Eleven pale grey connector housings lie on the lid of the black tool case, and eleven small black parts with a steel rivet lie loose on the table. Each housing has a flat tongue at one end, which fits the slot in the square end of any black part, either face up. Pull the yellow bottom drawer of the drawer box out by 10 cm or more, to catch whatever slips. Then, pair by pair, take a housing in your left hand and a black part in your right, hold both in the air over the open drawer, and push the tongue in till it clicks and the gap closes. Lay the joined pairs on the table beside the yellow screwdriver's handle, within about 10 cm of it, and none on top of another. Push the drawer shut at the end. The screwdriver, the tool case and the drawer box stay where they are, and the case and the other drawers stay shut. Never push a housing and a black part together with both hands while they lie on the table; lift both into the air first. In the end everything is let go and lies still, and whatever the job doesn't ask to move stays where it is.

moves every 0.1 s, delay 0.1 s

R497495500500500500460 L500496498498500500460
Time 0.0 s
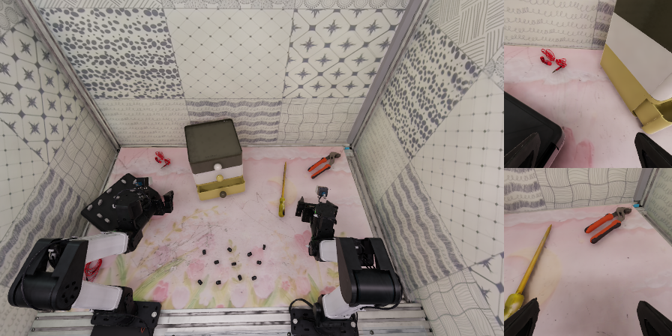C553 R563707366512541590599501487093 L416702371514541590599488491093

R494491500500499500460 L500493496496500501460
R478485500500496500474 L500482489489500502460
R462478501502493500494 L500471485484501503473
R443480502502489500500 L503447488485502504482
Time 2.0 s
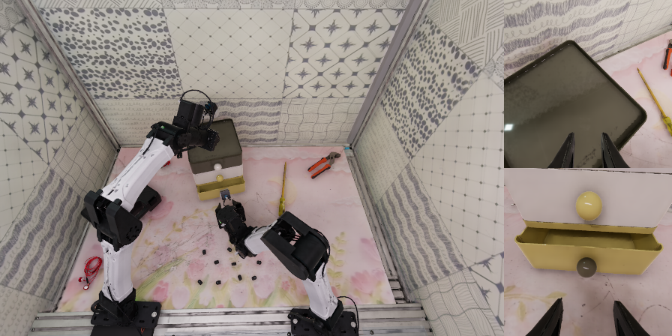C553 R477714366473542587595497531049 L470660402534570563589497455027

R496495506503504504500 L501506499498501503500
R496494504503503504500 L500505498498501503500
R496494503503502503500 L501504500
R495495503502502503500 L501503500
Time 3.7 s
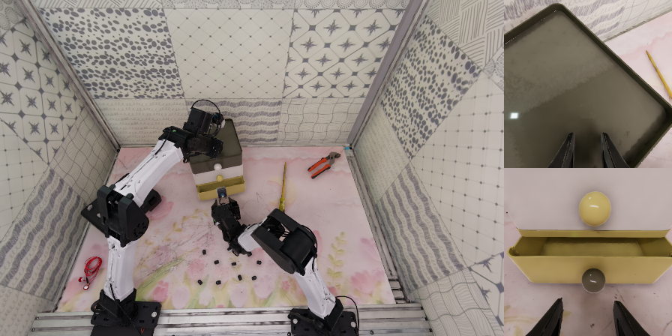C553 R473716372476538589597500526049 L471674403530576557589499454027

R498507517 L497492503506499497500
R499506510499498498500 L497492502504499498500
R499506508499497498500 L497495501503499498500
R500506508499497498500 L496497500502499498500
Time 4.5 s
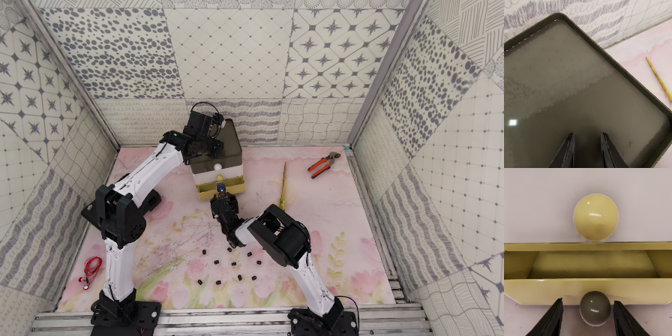C553 R471718379476537590597501525049 L472674404532572561589499454027

R502506506498498497500 L495503497
R503506503498498497500 L495503497
R503505502498498497500 L495503496
R503506501498498497500 L495503496
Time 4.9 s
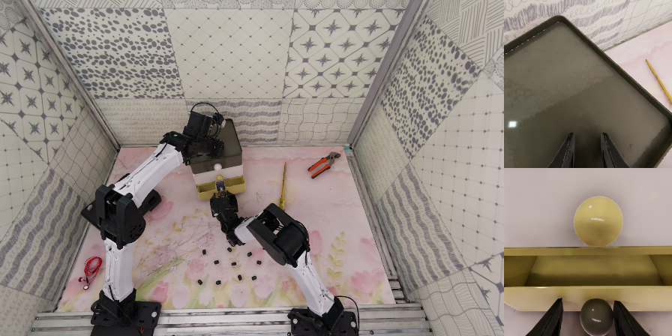C553 R471718380476537590597502526049 L472674405532572562589499454027

R504506502498498497500 L495503496
R503505501498499497500 L495503496
R502504500 L495503496
R501503499 L495503496
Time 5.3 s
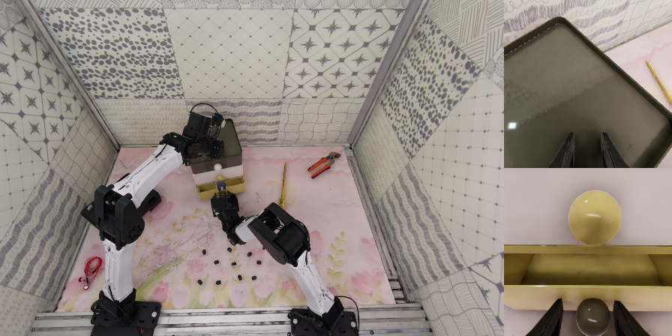C553 R472719381475538589596500527049 L472674405533571563589499454027

L495503497
L496503497
L497503497
L497503497
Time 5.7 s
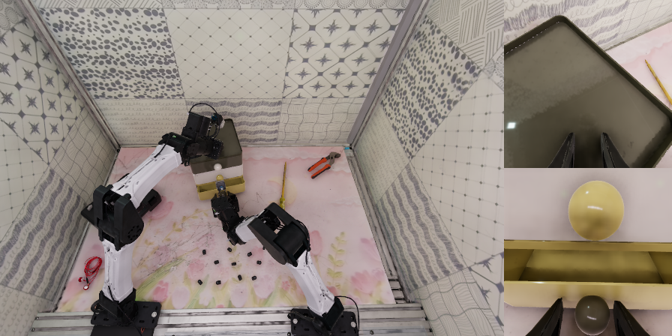C553 R472720380475539589596499527049 L472674404533571562589499454027

L498503498
L499503499
L500503499
L500503499
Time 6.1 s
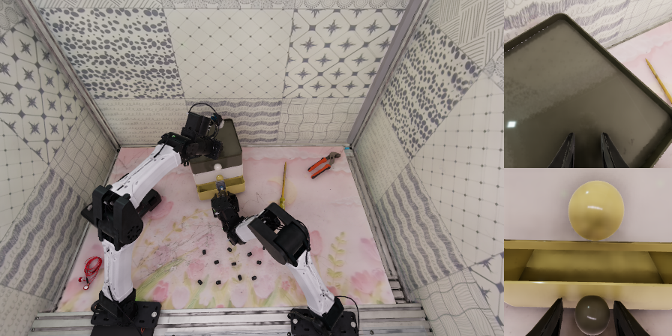C553 R472720380475539589596499527049 L471674404533571562589499454027

L500503499
L500502499
L499502499
L500502499
L500502499
L500502499
L500502500
R500499500501500501484 L494531488490500506500
R500499501500500501484 L488560477480500511500
R500499501500500501478 L488559477480500511500
R499499500500500501485 L489558477480500510500
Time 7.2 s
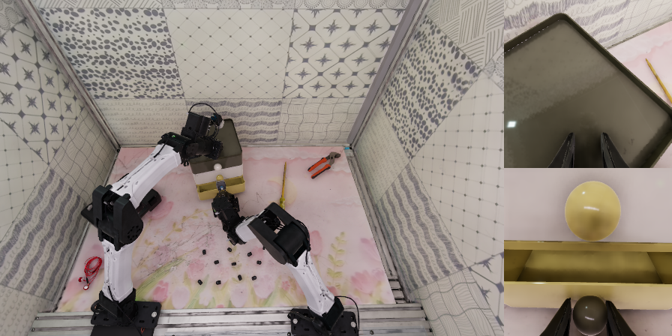C553 R472720381476539589597499526031 L471674404533571562589499455027

R498499499500499501491 L489558477481500510500
R498499500500499501492 L489558477481500510500
R498499500500499501492 L489557477481500510500
R499500497 L489557477480500510500
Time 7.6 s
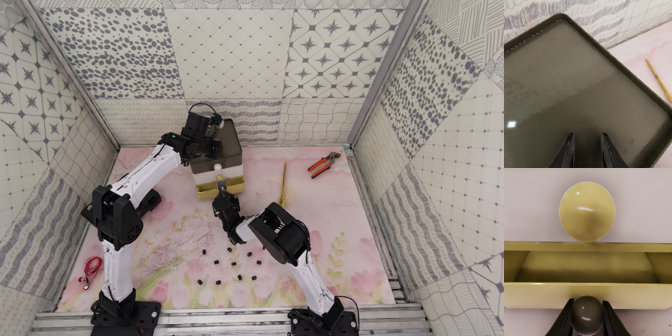C553 R473720381477539589597499526028 L471674404533571562589499455027

R500501495 L489558477480500511500
R502501487 L489558477480500511500
R504501479 L489557477480500511500
R507501468 L489557477480500510500
R510501461 L489558478480500510500
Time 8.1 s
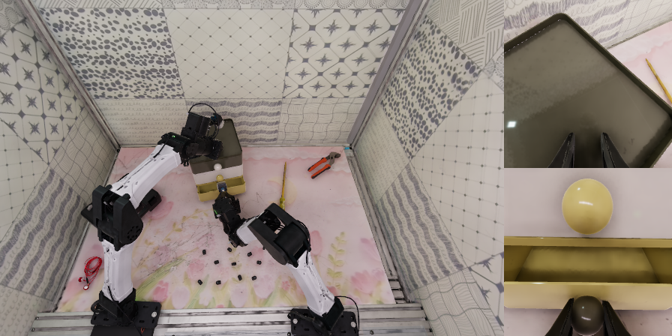C553 R473720378476538589596499526028 L471674404533571562589499455027

R511501456 L489558478481500510500
R511501455 L489557478481500510500
R511500456 L489558478481500510500
R511500457 L489558478481500510500
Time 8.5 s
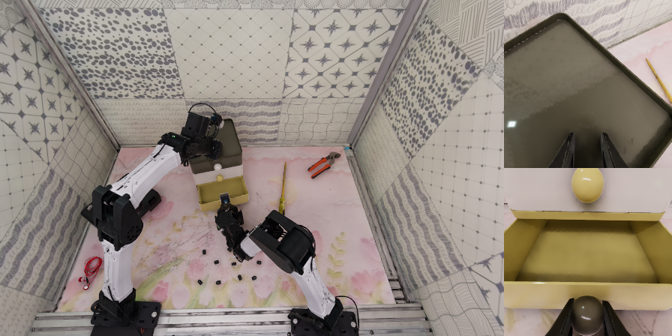C553 R477720366476538590596499526028 L471674404533572562589499455027

R509500462 L489558478481500510500
R508500466 L489558478481500510500
R506499475 L489558478481500510500
R504499481 L489558478481500510500
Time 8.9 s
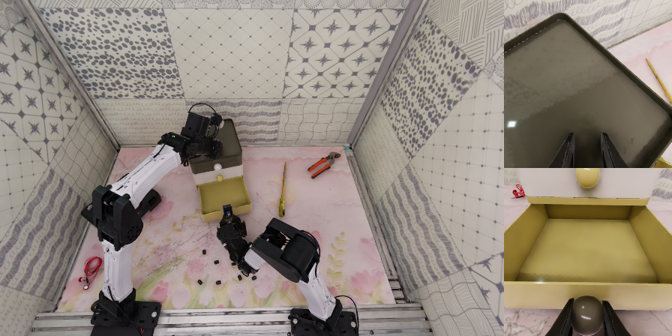C553 R480720356476538590596499526028 L471674404533572562589499455027

R503499487 L495529489491500505500
R501499490 L501499501501500500500
R501499492499500500521
R501499493499500500521
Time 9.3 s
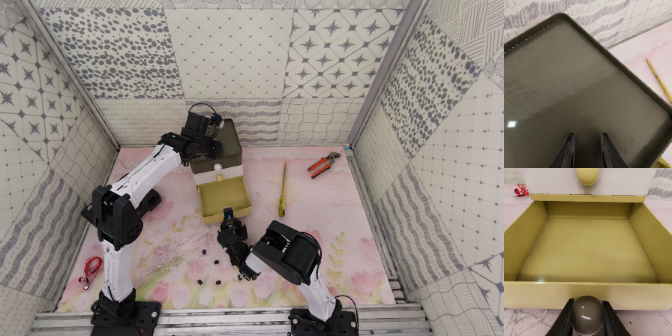C553 R480720353476538590596499526031 L471674404533571562589499455027

R501499493499500500514
R502499494
R502498496
R501496498
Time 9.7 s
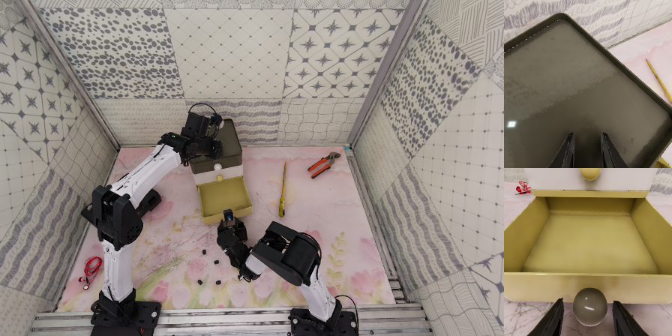C553 R480720352475539589596500527047 L471674404533571562589499455027

R501496500 L500502500
R502498500
R502500500 L500502500
L500502500
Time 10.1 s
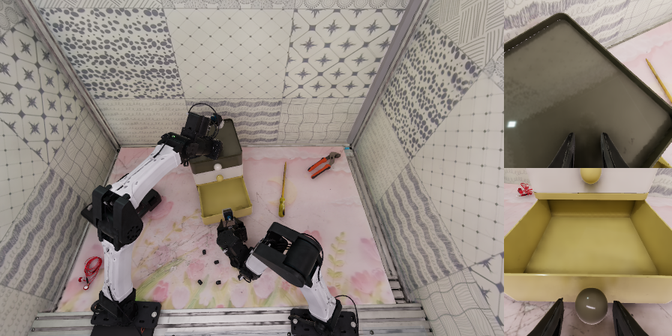C553 R480719351475538589596500527047 L471674404533571562589499455027

hold
hold
hold
hold
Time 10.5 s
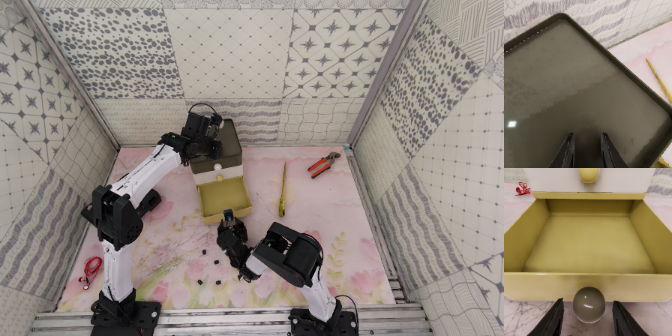C553 R480719351476538589596499526047 L471674404532571562589499455027

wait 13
R501496497 L497496498
R501492494500498500500 L494491497
R507490479494496497500 L482478491500498500500
R512490466488494494500 L470465486500496500500
R522501443472493488500 L450456477499492500500
R532515426457494482500 L438448474500489498500
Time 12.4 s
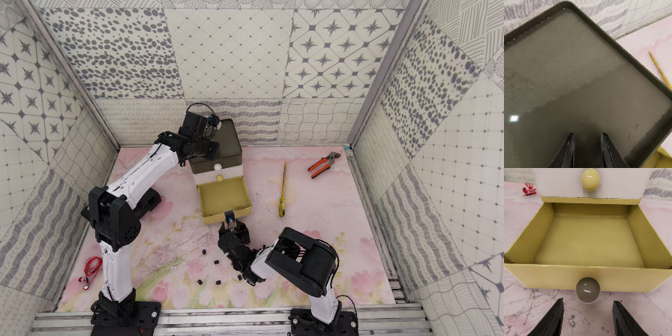C553 R482713345473542586595500530047 L466674400529576558590499456027

R532520418446499483500 L432444471499485497500
R529521414439505484500 L433442471498482495500
R520515418439515487500 L435448470496479494500
R514507420441522488500 L435454471494477493500
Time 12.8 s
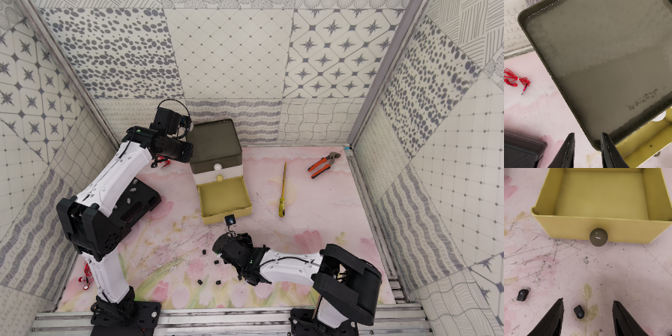C553 R484710327474573563594506533047 L443668389516585551596498472027

R511508430449526487500 L435456474495474493500
R512518439456526485500 L435456476496472492500
R519525451466522482500 L436458478498471492500
R521521461474517483500 L436462480500470492500
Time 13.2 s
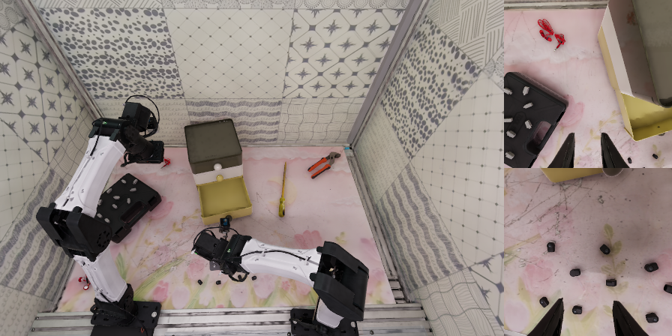C553 R480708311485594530599512510047 L419664380504592538600495501027

R518512475484511488500 L437474480499468492500
R514507484489507491500 L437484480498468493500
R511506490493504493500 L441498481497467493500
R508506493495503494500 L443507484497468493500
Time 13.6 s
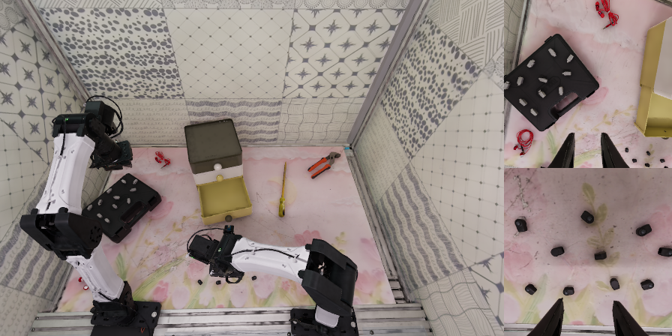C553 R483710304495598517600505499047 L396662370496597525593494536027

R506506494496502495500 L451525489497469493500
R505506495496501495500 L456537493496471493500
R504505496497501496500 L468547501497475494500
R503503497498500497500 L474549512501478496500
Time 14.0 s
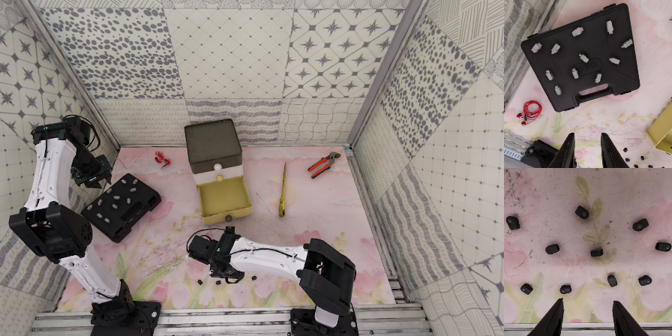C553 R484711303498599515600503497047 L379675359497600505576499565027

R502501498 L483547520503483497500
L488542525505486498500
L491526528509489500500
L493514527511492500500
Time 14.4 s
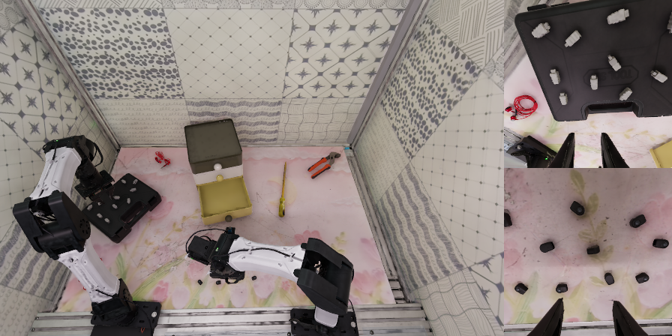C553 R485712303500599513600500497047 L375693356501600491565506576027

L494501526512494501500
L494496525512496501500
L495494524512497501500
L496493523511498501500
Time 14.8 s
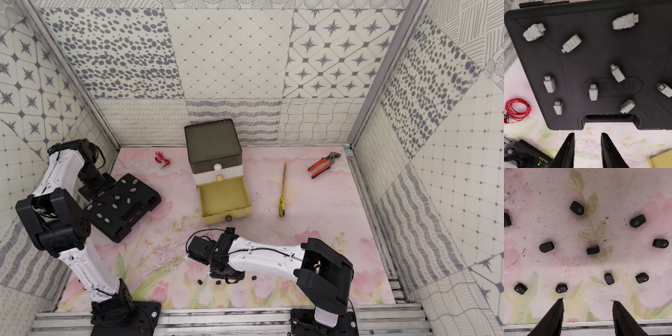C553 R485712303500599513600500497047 L375697357502600492561506579027

L496493522511498501500
L496493522511498501500
L496493520510498501500
L496493516508499501500
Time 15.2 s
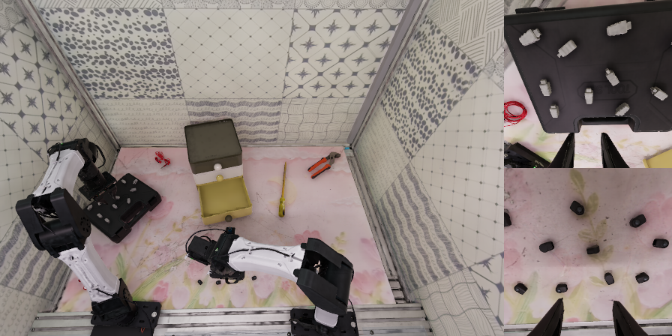C553 R485712303500599513600500497047 L374697359502600495560503580027

L497493511506499501500
L498495506504500501500
L499497502
L500498500
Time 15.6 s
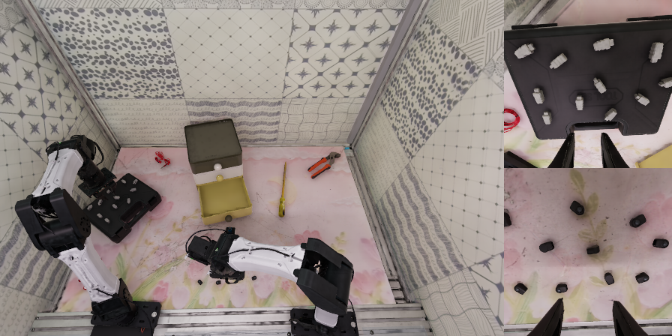C553 R485712303500599513600500497047 L374696363501600501560499580027

L500498498
L500498498
L500498498
L500498498
L500498498
L500498498
L501498498
L501498498
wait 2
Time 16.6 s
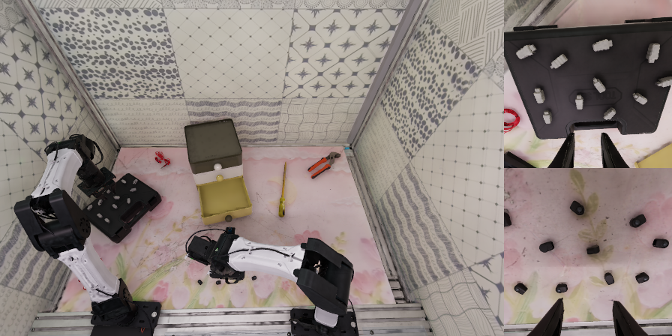C553 R485712303500599513600500497047 L373695363501600502560498580027

L500503499
L500503499
hold
hold
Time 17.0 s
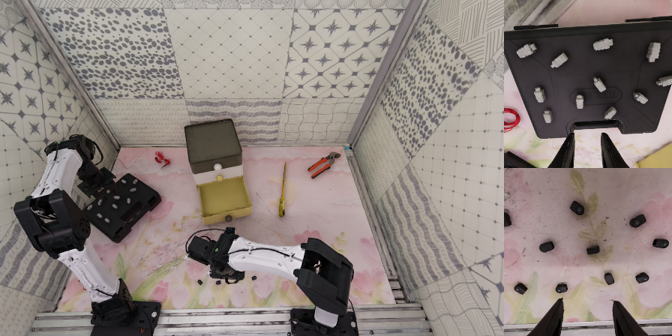C553 R485712303500599513600500497047 L374695363501600502560498580027

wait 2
R499500502499495499500 L498501502499505500500
R497500503499489499500 L496501504499510500500
R492500507498473497500 L489501512499524500500
R489499511497460495500 L483502519500536501500
R484500514495444493500 L477506525499551501500
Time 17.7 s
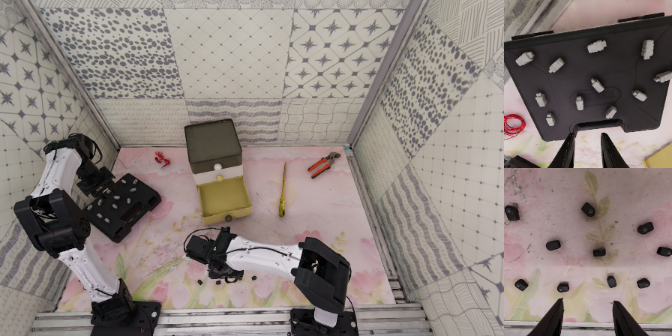C553 R482712303500599513599499511047 L372694364500600503569498572027

R483501516494433492500 L476511525497561501500
R484503515493425491484 L476514524496567501505
R485505513493421492484 L478517523496569501505
R487508511493420493492 L484520515496563500500
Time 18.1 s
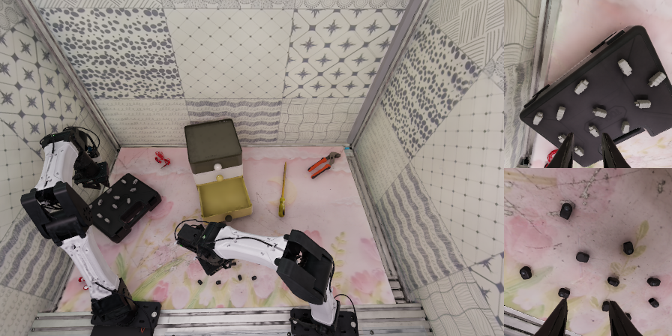C553 R475712310499600510575494566036 L364696373500600504597499526030

R489511510492420494500 L488522511496557500500
R493514507493428495500 L494520505497544499500
R496515504493436497500 L496517504498533499500
R500512499494452498500 L498512504499520499500
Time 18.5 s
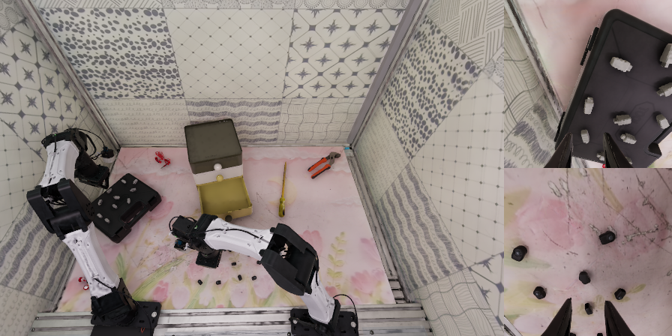C553 R470716314501600505512495599032 L360700376500600501597501475031

R499508499494464500500 L499510503499512499500
R498504499496478501500 L500510503499506499500
R499502499496488502500 L500510503499503499500
R500502499496494502500 L500510503
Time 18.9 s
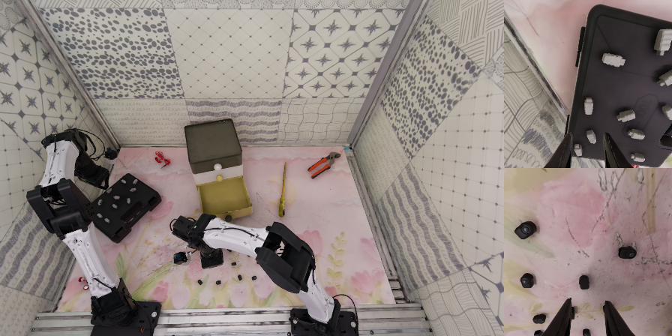C553 R470718314502600503477497597032 L360701376499600501593501463031

R500502499496497501500 L500510502
R501502499496499501500 L500510502
R501502499496500501500 L500508501
R501501499497500501500 L501504501
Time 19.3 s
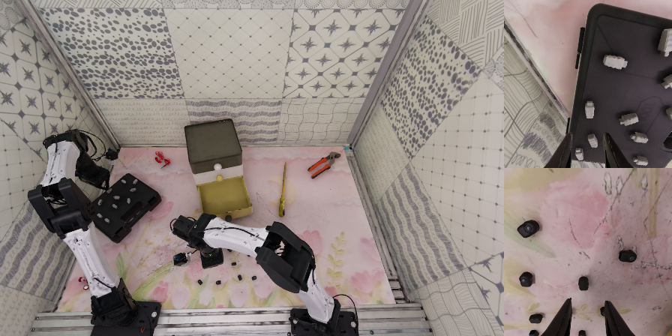C553 R470718314501600502473498596032 L360703376500600500592500462031

R501501498
R501501498
R501501498
R501501499
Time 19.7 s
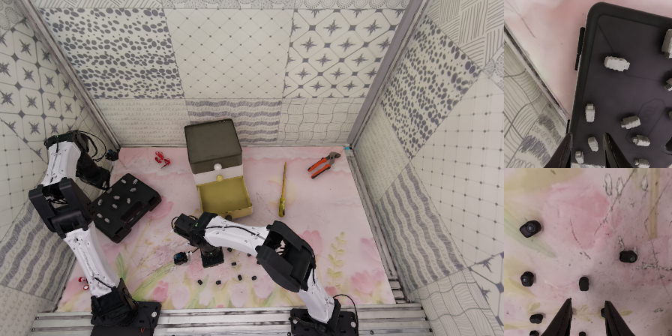C553 R470718314500600500473500596032 L360703376500600500592500462031

R501501499
R501501499
R502501499
hold
R502501500
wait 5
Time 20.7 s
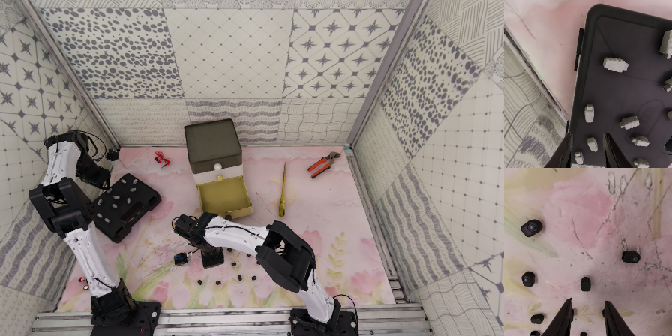C553 R470718313500600500473500596032 L360703376500600500592500462031

hold
R499506500 L500505500
R498511499 L501511501
R498511499500499500500 L501511500
R497512500 L501510501
R497512500 L500508502
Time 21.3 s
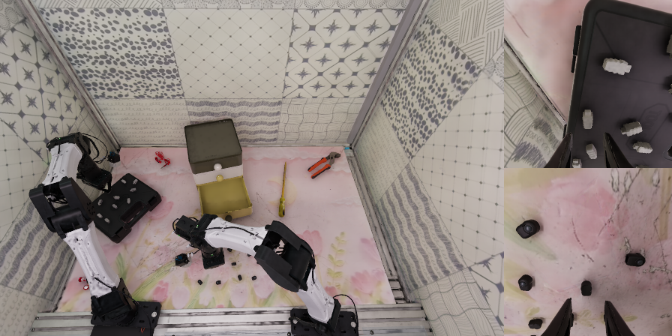C553 R470721313500600499473501596032 L360706376501600499592499462031

R498512500 L500509501
R498512500 L501509501
R498511500 L501507501
R498511500 L500507502
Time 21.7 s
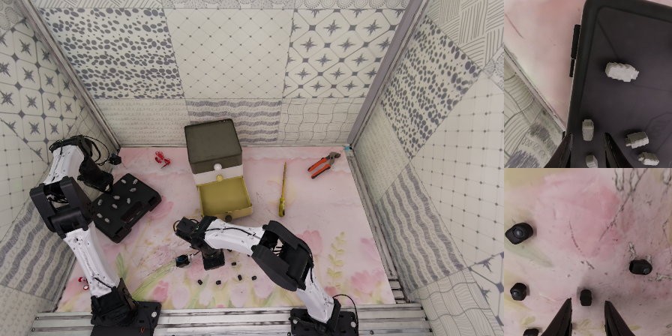C553 R470724313500600499473501596032 L360710376501600499592499462031

R498511500 L500506501
R498508500 L501503502
R498505500 L501502501
R498503500 L501502501
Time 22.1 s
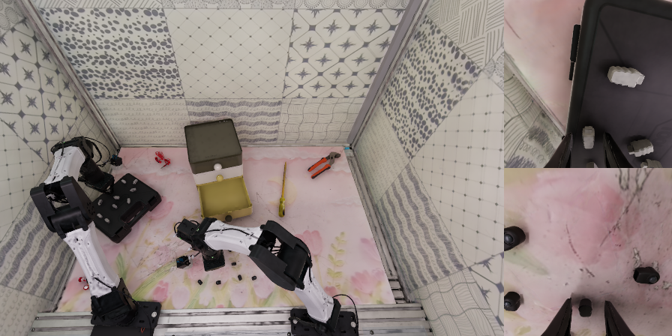C553 R470726313500600500473500596032 L360711376501600499592499462031

R499502500 L501502501
R499502499 L501502501
L501502501
L501502501
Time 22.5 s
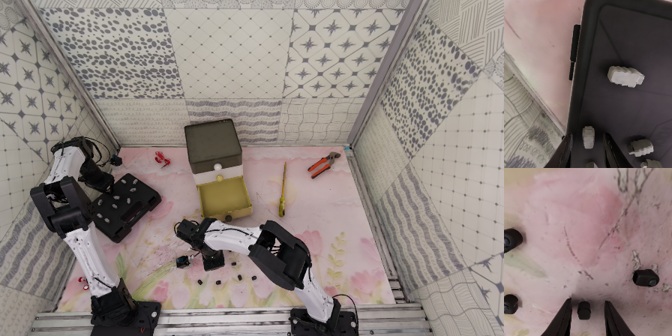C553 R470727313500600500473500596032 L360711376501600499592499462031

L501502501
L501502501
L501502501
L501502501
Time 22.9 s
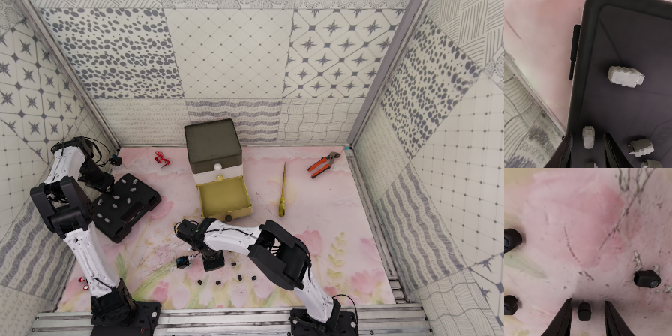C553 R470727313500600500473500596032 L360711376501600499592499462031

L501502501
R500500498500499500487 L501502501500500500485
R500500497500499500487 L501502501500500500485
R500501498500499500486 L500502501500500500486
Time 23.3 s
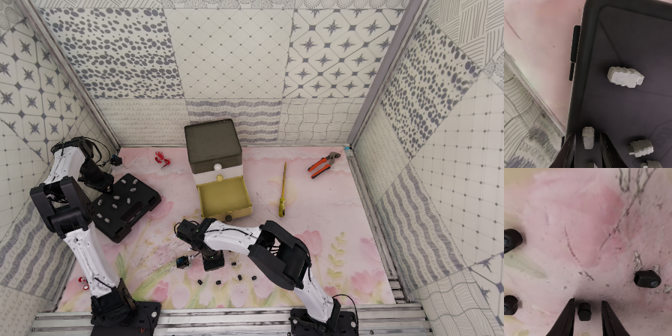C553 R470727313500600500473500596023 L360711376501600500592499462021

R501501498500500500493 L500503500499500500494
R501501499500500500492 L500503500499500500493
R501500499500500500495 L500503500
L499502499
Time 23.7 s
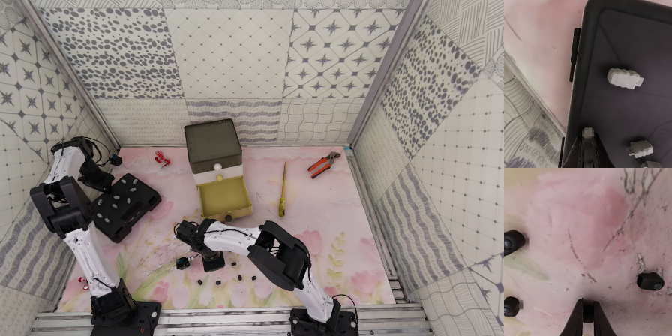C553 R470727313500600500472501596011 L360711377501600500592499462009

L499502499
L499502499
R501495500500500500489 L500495499499500500491
R501491500500500500489 L501489499499500500491
R501479504499504504490 L511474497503500499491
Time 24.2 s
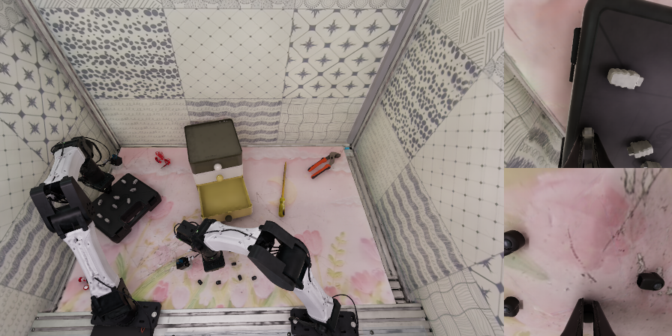C553 R470727313500600500472501596011 L360711377501600500592499462009

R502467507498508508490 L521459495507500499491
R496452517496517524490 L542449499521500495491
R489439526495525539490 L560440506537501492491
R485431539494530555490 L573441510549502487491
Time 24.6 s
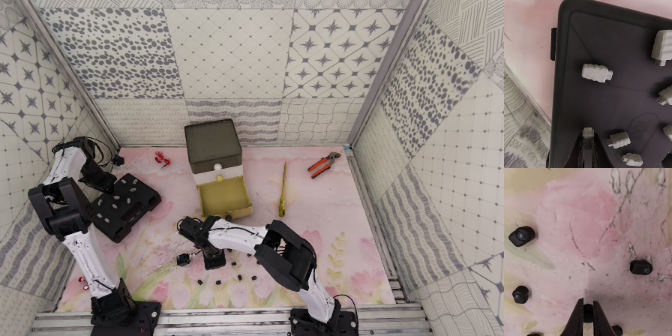C553 R471722314492600497479502598011 L367707373504600504592498462009

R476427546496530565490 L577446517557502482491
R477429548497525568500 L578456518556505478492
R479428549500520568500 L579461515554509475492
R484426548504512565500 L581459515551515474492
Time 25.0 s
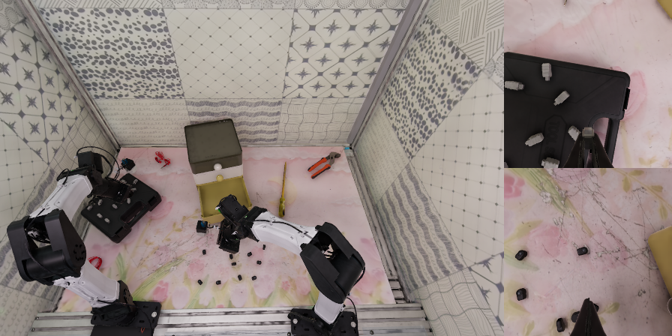C553 R473708325443582502511505599000 L392700367520588542591498459009

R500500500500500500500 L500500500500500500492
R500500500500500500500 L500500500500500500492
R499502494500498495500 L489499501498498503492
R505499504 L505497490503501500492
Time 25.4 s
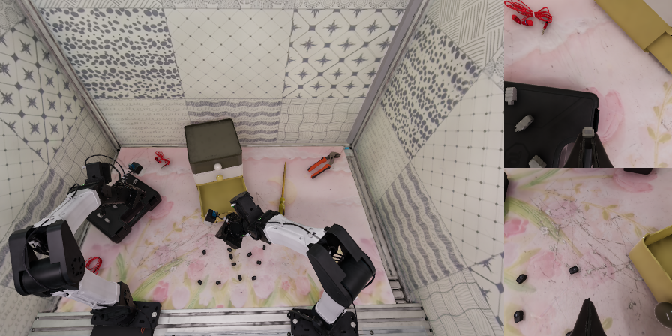C553 R473706328429571504516510598000 L401703367530581550590494457009

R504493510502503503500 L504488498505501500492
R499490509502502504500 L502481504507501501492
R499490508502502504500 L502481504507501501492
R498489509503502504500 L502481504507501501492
